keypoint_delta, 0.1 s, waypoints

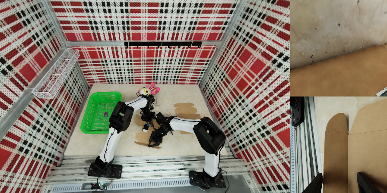R 53 825 296, -61 70 -37, 16 57 80, 50. L 65 839 457, 33 90 -28, 90 -39 -18, 0. Camera 855, 1 75 66, 100 -2 0

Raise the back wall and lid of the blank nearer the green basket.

R492474482502537524521518576 L500507500495503499495502499
